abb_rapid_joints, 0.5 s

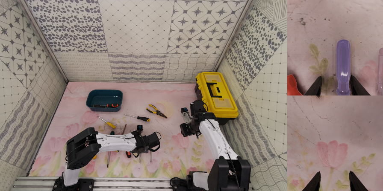R joints 0 75 57 -59 -3 -16, 257 -295 113, 22 6 -97, 26 -97 0, 50. L joints -67 115 75 -44 -23 -64, 207 -25 17, 38 4 -92, -1 -100 -5, 49. Camera -119 -42 902, 63 -1 -78, 0 -100 1
T_ROB_R: MoveAbsJ [-0.3,75.1,56.8,-58.5,-3.3,-15.7], vmax, fine, tool0;
T_ROB_R: g_MoveTo 49.8;
T_ROB_L: MoveAbsJ [-67.0,114.5,75.2,-43.6,-23.3,-64.4], vmax, fine, tool0;
T_ROB_L: g_MoveTo 49.3;

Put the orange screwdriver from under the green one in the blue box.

T_ROB_L: MoveAbsJ [-62.1,106.8,82.8,-63.2,-13.0,-71.4], vmax, fine, tool0;
T_ROB_L: g_MoveTo 49.0;
